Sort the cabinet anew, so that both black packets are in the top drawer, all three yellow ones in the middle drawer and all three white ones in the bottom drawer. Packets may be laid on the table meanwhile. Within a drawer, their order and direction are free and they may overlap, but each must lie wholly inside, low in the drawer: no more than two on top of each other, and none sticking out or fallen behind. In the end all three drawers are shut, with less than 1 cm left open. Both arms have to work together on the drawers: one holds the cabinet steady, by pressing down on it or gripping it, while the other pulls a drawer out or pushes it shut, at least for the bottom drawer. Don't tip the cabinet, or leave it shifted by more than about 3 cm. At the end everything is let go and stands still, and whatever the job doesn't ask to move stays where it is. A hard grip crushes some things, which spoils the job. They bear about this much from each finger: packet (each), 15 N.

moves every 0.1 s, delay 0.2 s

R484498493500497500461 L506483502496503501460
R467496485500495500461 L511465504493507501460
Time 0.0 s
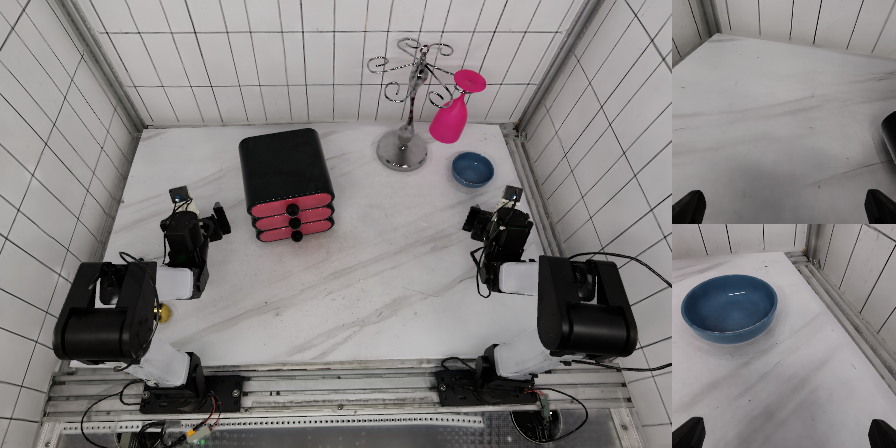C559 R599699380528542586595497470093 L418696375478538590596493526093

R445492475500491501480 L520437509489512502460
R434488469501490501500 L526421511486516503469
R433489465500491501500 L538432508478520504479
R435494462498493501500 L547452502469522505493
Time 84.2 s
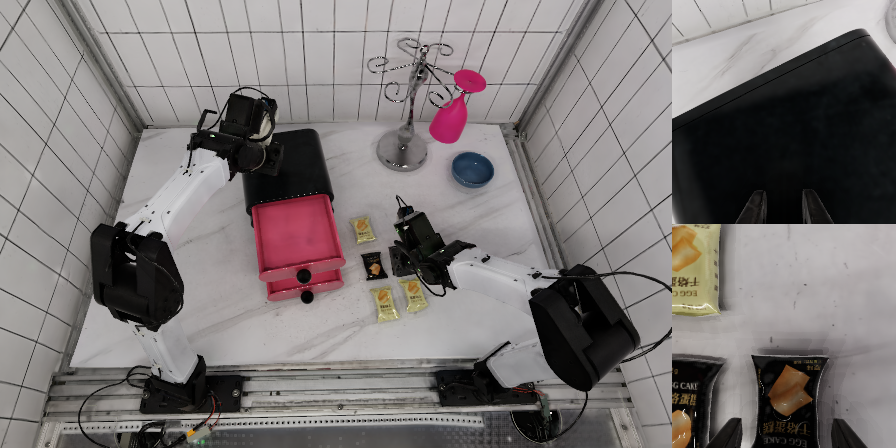C559 R541711355488586550597501523052 L463670395518577561596499473023

R502511498 L499523494493501502500
R503513497 L499523494493501502500
R504513496 L500523494493501502500
R504514494 L499523494493500503500
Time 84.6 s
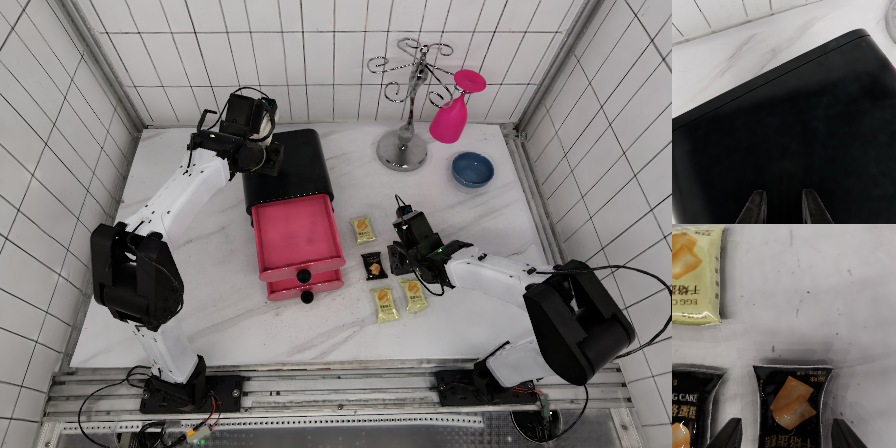C559 R541712356487585550597501523052 L463670395518577561596499473023

R504514494 L499523494493500503500
R504512494 L499523494493500503500
R504513494 L499523494493501502500
R504514495 L500523494493501502500
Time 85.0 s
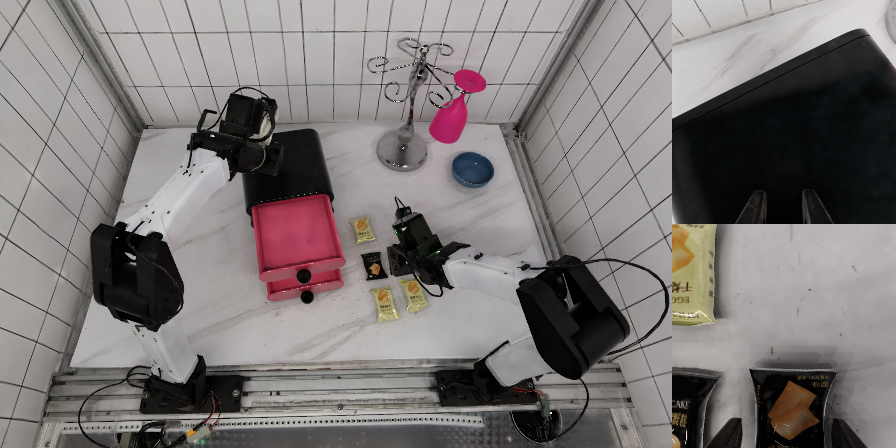C559 R541715356487585550597501523052 L463670395518577561596499473023

R504513494 L500523494493501502500
R504511494 L499523494493501502500
R504507494 L499523494493500503500
R503506494 L499523494493500503500
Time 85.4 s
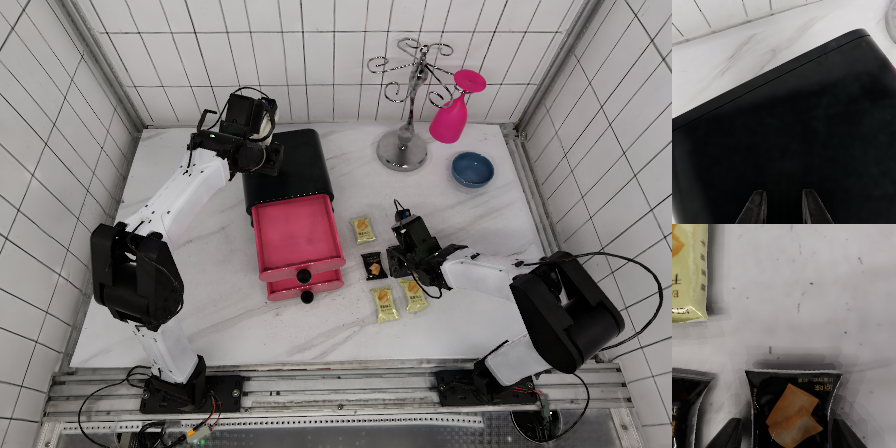C559 R541717356487586550597501523052 L463670395518577561596499473023

R504507494 L499523494493500503500
R504507493 L499523494493501502500
R504506494 L500523494493501502500
R502504496 L500523494493501502500
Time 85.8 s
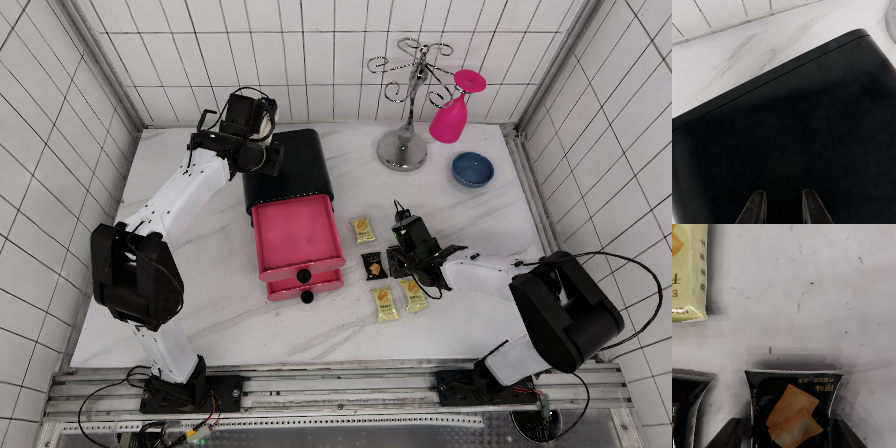C559 R541718356487586550597501523052 L463670395518577561596499473023

R501503498 L499523494493501502500
R502503498 L499523494493500503500
R502503497 L499523494493500503500
R502503497 L499523494493500503500
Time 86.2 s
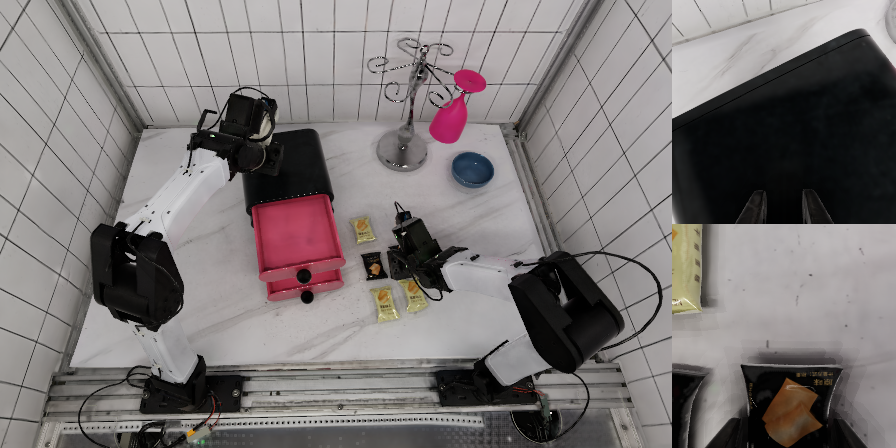C559 R541718356487586550597501523052 L463670395518577561596499473023

R500500500500500500500 L499523494493501502500
L500523494493501502500
L500523494493501502500
L499523494493501502500
R500500500500500500495 L499523494493500503500
R500500500500500500495 L499523494493500503500
R500500500500500500495 L499523494493500503500
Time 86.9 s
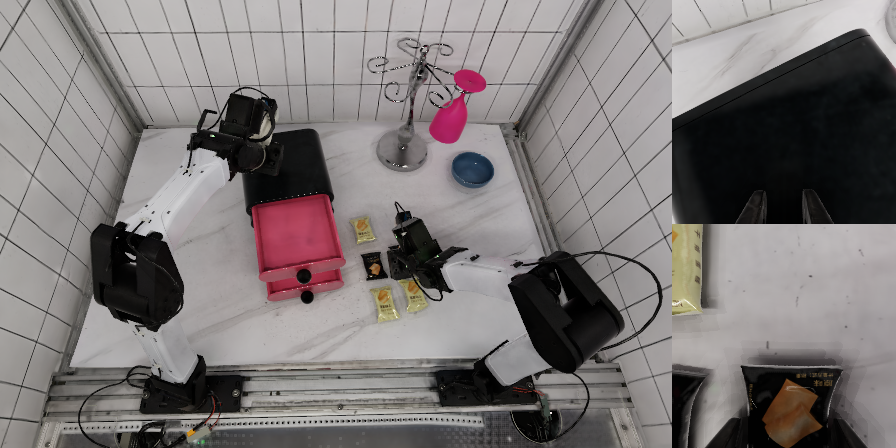C559 R541718356487585550597501523051 L463670395518577561596499473023

R500500500500500500495 L499523494493501502500
R500500500500500500495 L500523494493501502500
R500500500500500500495 L500523494493501502500
R500500500500500500495 L499523494493501502500
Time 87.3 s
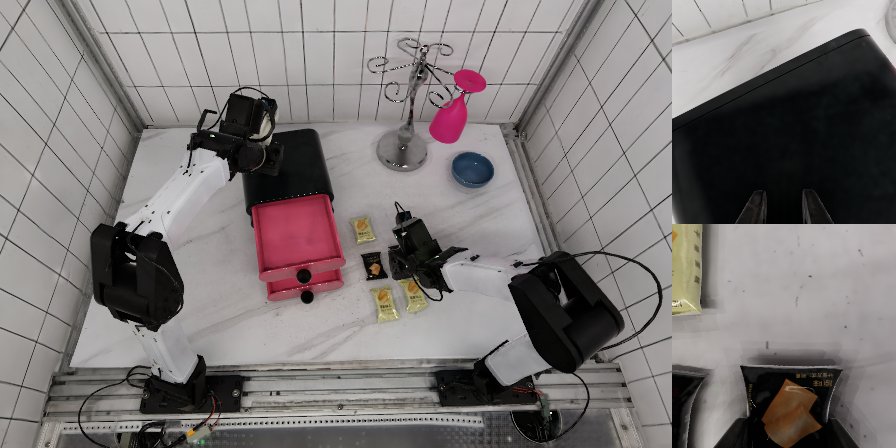C559 R541718356487585551597501523044 L463670395518577561596499473023

R500500500500500500495 L499523494493500503500
L499523494493500503500
L499523494493500503500
L499523494493501502500
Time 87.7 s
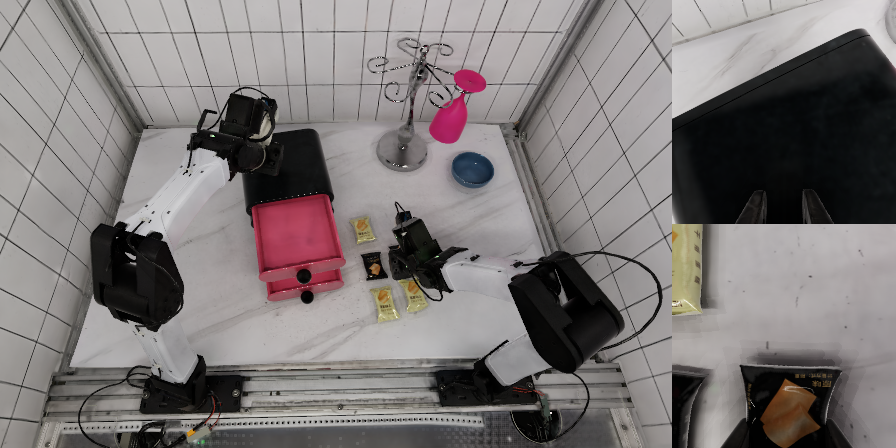C559 R541718356487585551597501523039 L463670395518577561596499473023

L500523494493501502500
L500523494493501502500
L499523494493501502500
L499523494493500503500
L499523494493500503500
L499523494493500503500
L500523494493501502500
L500523494493501502500
L500523494493501502500
R498482500 L499523494493501502500
R496464499 L499523494493500502500
R484439498 L499523494493500503500
R470418500 L499523494493500503500
R461411496502501501500 L499523494493501502500
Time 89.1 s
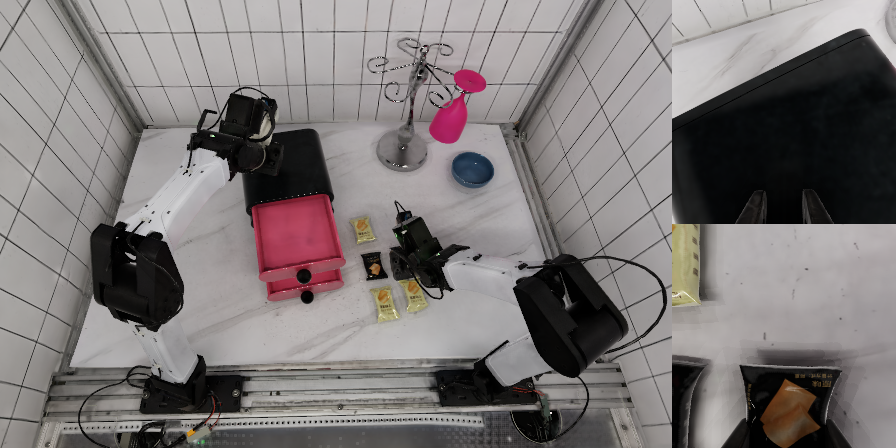C559 R541712355488587548597500523039 L463670395518577561596499473023

R464417490499503499500 L500523494493501502500
R469425485497505497500 L500523494493501502500
R471428484496505496500 L499523494493500503500
R460443484496505495500 L499523494493500503500
